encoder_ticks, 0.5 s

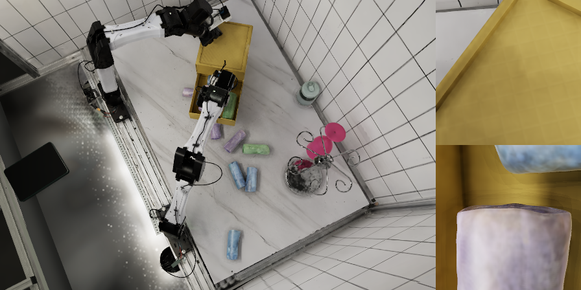R joints 41 138 134 -75 -24 -5, 334 85 121, -14 42 -90, 73 -57 -38, 29. L joints -5 101 93 -39 -1 0, 486 265 236, 69 -5 -73, -8 -100 0, 0. Camera 163 -364 1391, 10 20 -97, 89 -45 0
2510,3621,3576,1190,1777,1989,29,1989,3192,3102,1608,2042,2048,0

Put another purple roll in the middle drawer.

2514,3606,3519,1235,1760,2007,14,1988,3198,3101,1592,2043,2047,0
